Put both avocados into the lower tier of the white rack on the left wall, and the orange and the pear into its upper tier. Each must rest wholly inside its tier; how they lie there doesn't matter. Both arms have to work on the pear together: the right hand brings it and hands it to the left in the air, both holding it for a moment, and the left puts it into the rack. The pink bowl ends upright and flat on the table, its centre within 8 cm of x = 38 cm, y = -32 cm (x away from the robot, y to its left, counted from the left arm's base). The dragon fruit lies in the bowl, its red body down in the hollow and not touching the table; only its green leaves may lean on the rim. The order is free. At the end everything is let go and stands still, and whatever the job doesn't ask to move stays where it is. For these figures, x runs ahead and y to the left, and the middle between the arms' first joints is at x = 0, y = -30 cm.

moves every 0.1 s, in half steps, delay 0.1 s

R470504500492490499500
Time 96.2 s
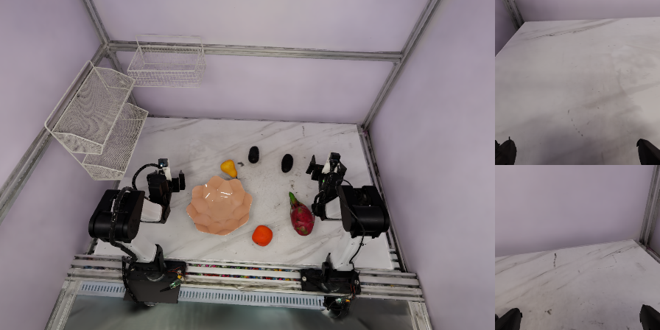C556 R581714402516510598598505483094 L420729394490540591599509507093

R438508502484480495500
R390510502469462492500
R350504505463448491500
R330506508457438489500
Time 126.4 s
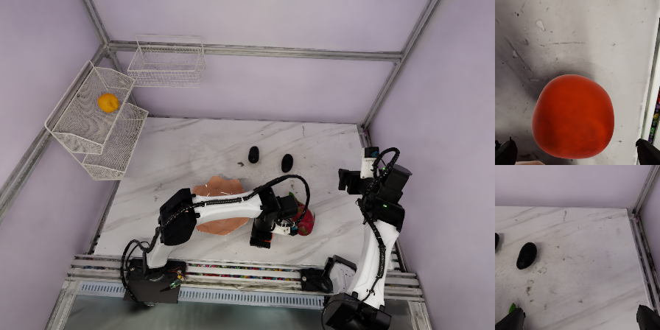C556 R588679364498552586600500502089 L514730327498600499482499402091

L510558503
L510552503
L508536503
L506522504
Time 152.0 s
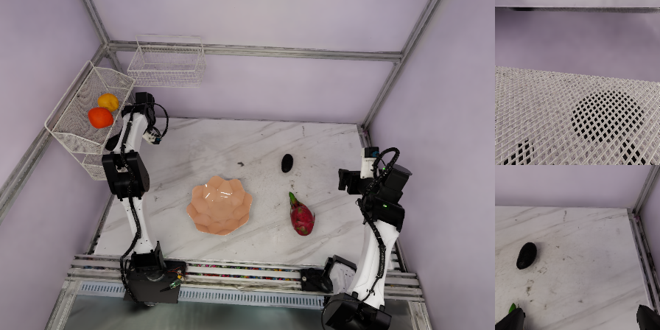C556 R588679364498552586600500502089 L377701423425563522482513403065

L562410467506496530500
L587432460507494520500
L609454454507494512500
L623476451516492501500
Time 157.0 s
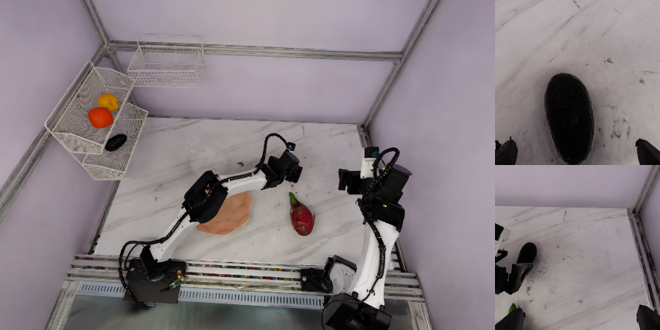C556 R588679364498552586600500502089 L546732404535564568590498456091

L501544538496490506500
L493540541498492506500
L489538543498492506500
L487536541498494506500
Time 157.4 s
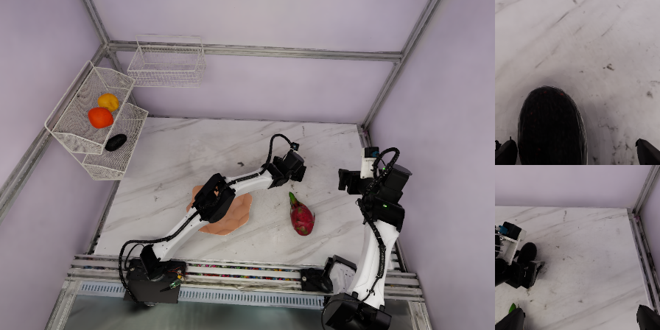C556 R588679364498552586600500502089 L550738409534564569590498457091

L489534539498494506500
L486526525499496508500
L485518515497498508500
L482512507497498508495
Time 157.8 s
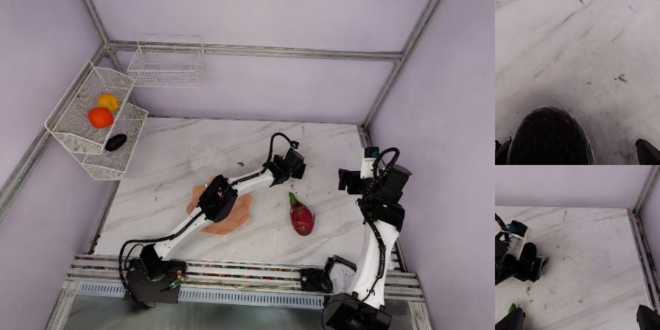C556 R588679364498552586600500502089 L551742414533564569591498459091

L482506507498498506495
L482508507498498506490
L482510505498498506490
L482510505498498506490
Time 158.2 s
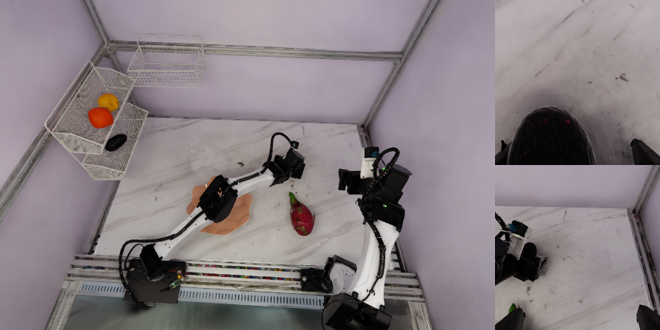C556 R588679364498552586600500502089 L551742414532565569591498459081

L486508505498498504490
L490508501498498504490
L494506498500500504490
L498504496500500502490
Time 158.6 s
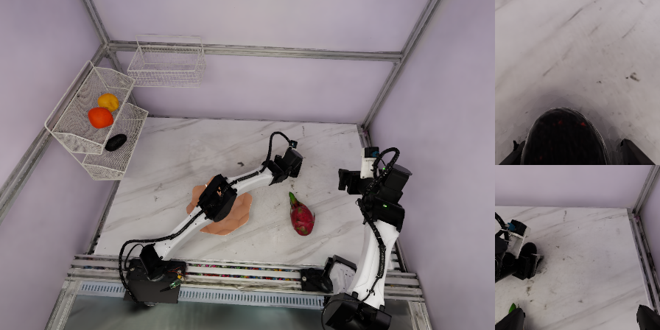C556 R588679364498552586600500502089 L549743415530566569592499460066

L500502498500500500490
L504494500502500498490
L502494500502500498490
L502494500500500498490
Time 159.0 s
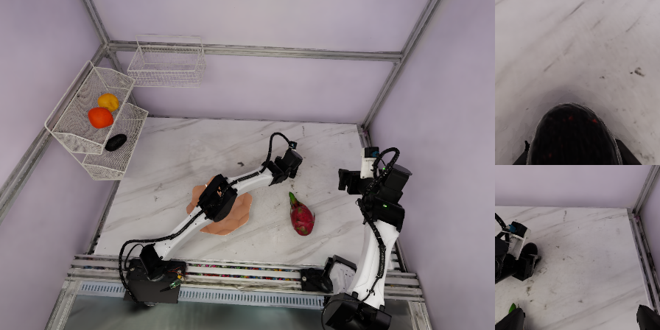C556 R588679364498552586600500502089 L549744415530566569592500460052

L502494498500500500490
L502494498500500500490
L502494498500500500490
L502494500500500500495
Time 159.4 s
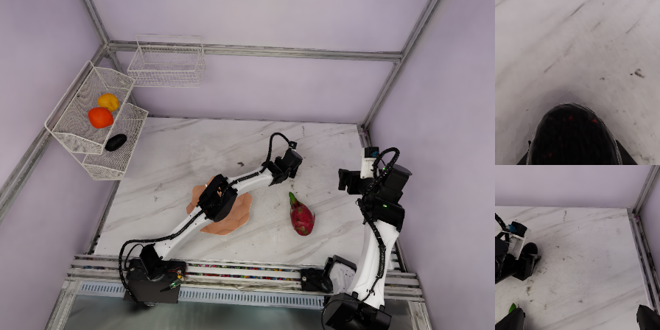C556 R588679364498552586600500502089 L549744415530566569592500460048

L500494500500500500495
L500494500500500500495
L500494500500500500505
L500494500
L500496500
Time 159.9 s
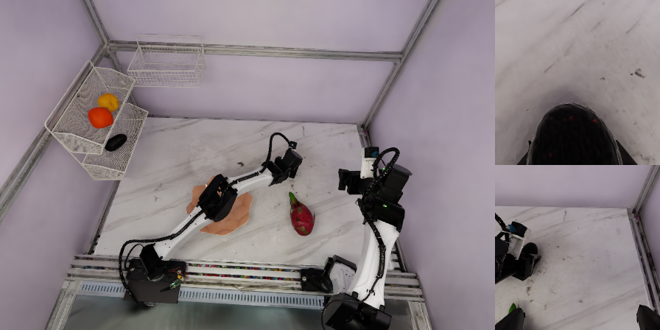C556 R588679364498552586600500502089 L549744415530566569592500460048

L502494500
L502496500
L502494502
L502494502
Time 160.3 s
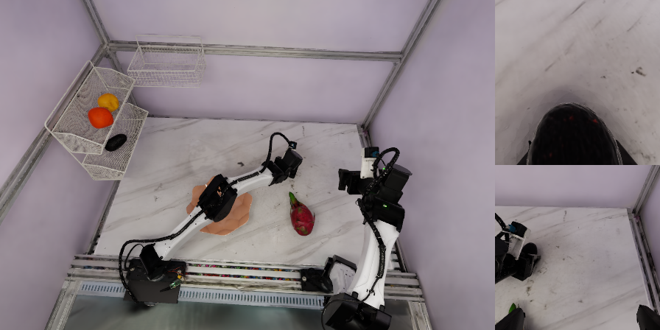C556 R588679364498552586600500502089 L548744415529567569592501460048

L502494502
L502496502
L502494504
L502496502
L502496502
L502496502
L502496502
L504496502
L502496502
L502496502
L502496502
hold
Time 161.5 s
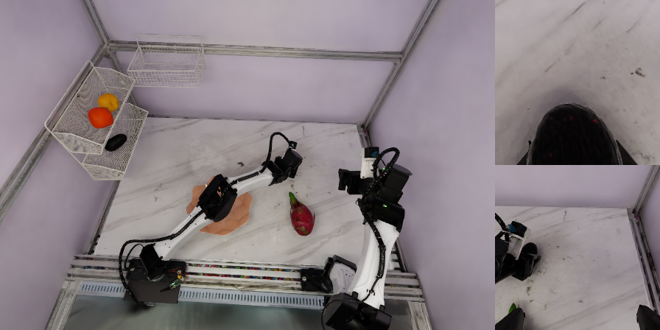C556 R588679364498552586600500502089 L549744415529566569592501460048

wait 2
L497472492
L493444484
L472404476500500506500
L456370467503500512500
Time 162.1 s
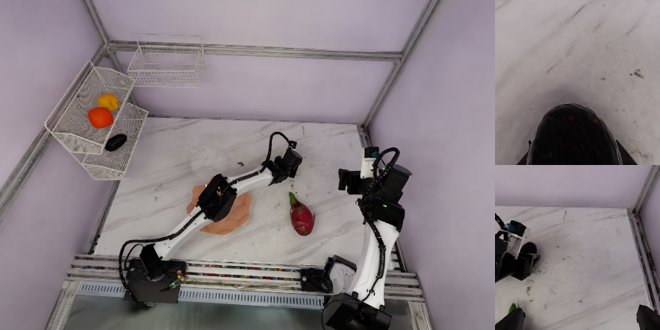C556 R588679364498552586600500502089 L548741414529566569592501460048

L417372464504502530500
L383396464506502550500
L347440467501504570500
L327474470498506582500
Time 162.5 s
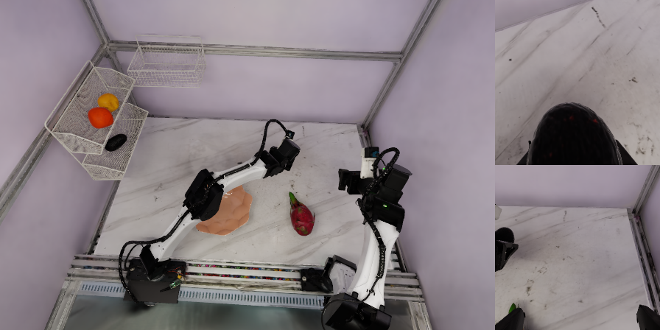C556 R588679364498552586600500502089 L537719410523566572591512461048

L312490474491508591500
L304484476489508593500
L306470476485510591500
L307462472480512590500
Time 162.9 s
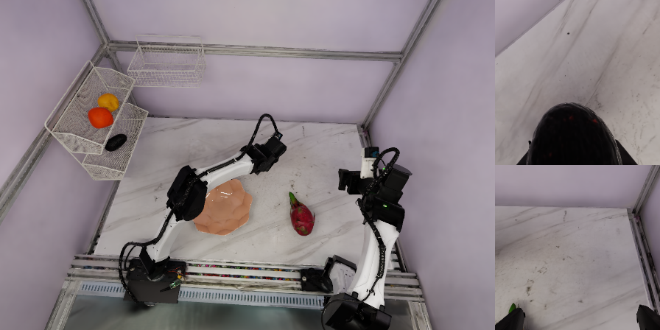C556 R588679364498552586600500502089 L512715407498571570579545457048

L309462468472512588500
L307466464466514589500
L305470460460514589500
L304472456454516588500
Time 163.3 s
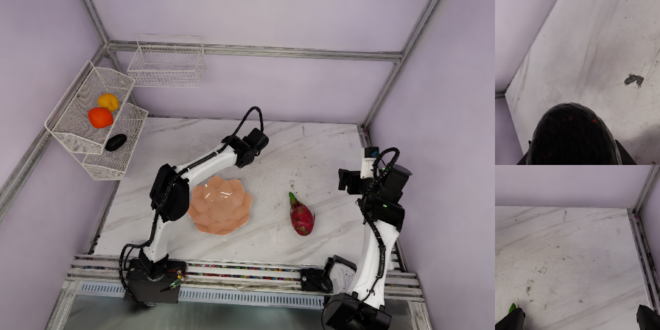C556 R588679364498552586600500502089 L485707405474571565556566450048

L306468456448518586500
L308464454444518582500
L310462454438518579500
L314462451433520577500
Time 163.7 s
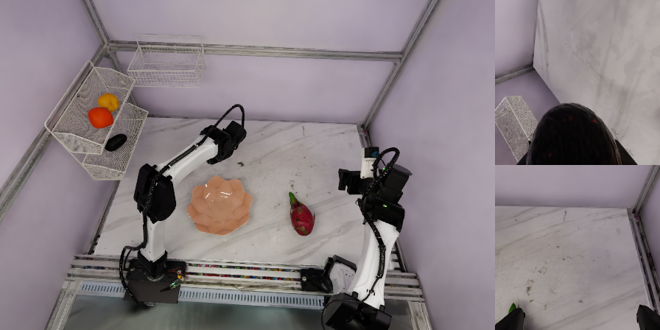C556 R588679364498552586600500502089 L457701403452569553527570434048

L316462451427520571500
L318462449421520570500
L330462450420520562500
L342462451420520556500
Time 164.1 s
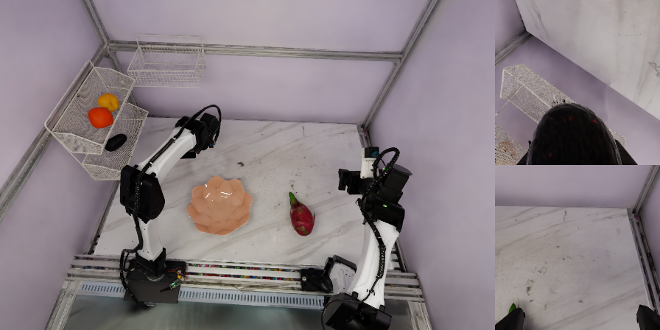C556 R588679364498552586600500502089 L429694400433564538504554416048

L363468458429518545500
L379472465436516537500
L390480474448514526500
L395486484457512519500
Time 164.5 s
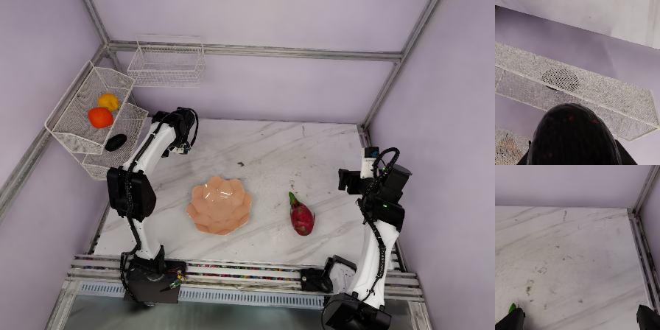C556 R588679364498552586600500502089 L407689396423559524492528404048

L395494494467510512500
L398496505477508510500
L409504511482508505500
L419512514486510503500
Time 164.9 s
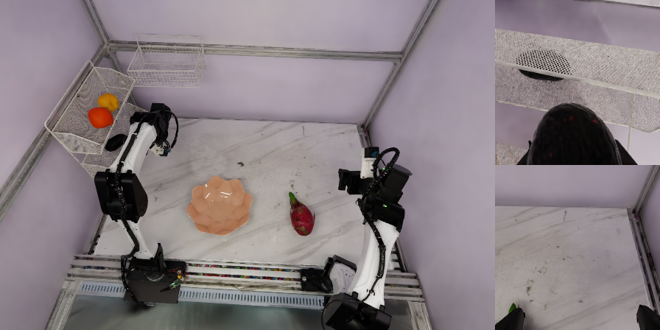C556 R588679364498552586600500502089 L389687396420557518490516402048

L441524512488510497500
L457534511491510491500
L473544510493508484500
L480556505493508480500
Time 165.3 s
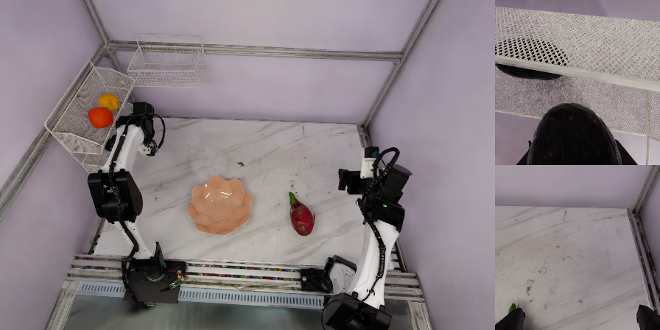C556 R588679364498552586600500502089 L378689398420557518488514402048

L482562503492506478500
L484568503490506477500
L486568503492506476500
L488570505490506477500
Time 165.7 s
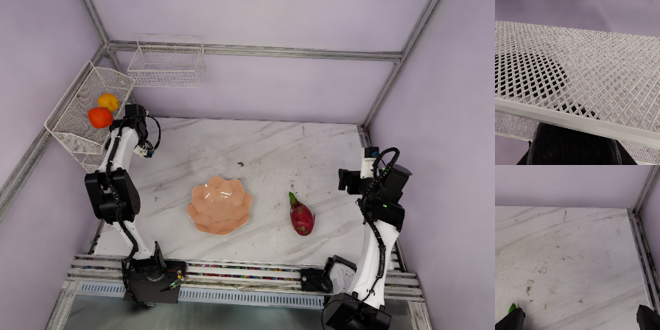C556 R588679364498552586600500502089 L374695399425563519488516402048

L494564502489506483500
L502552502489504487500
L506544500489504491500
L506542496487504491500
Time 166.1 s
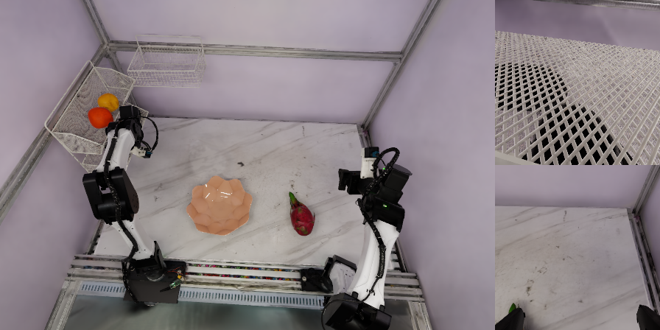C556 R588679364498552586600500502089 L372698400428566520488517402048

L506540496487502493500
L506540494485502493500
L503536492487502493500
L503526490490502495500
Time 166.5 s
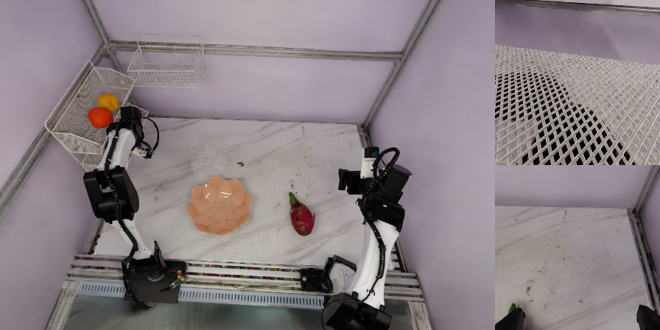C556 R588679364498552586600500502089 L372701401430568520488516402048

L501512490494500496500
L500502496
hold
hold
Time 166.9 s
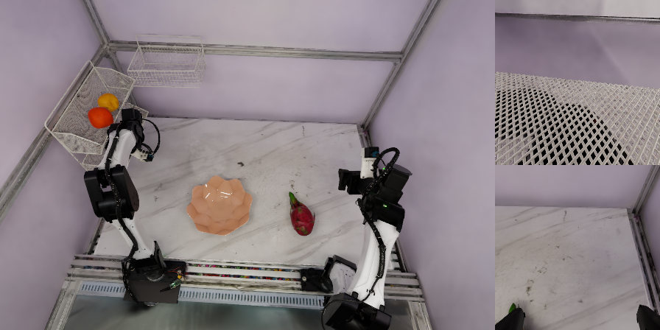C556 R588679364498552586600500502089 L373704399431570517487512402048

L500494502
L498492502
L498492504
L498492504
L498494504
